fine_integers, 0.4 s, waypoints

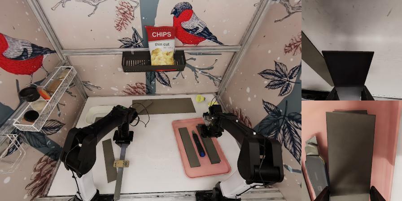R 324 -335 64, 17 -2 -99, 2 -100 2, 50. L 258 170 88, -24 10 -97, -3 -99 -10, 27. Camera -62 18 811, 68 -1 -73, -2 -100 -1
32411,-33492,6382,31081,379,2638,5034,25798,17024,8817,-30164,268,3689,2706

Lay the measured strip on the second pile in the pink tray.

33398,-34237,3979,31224,1630,3694,3970,25483,8192,7042,-30159,-354,4016,1280
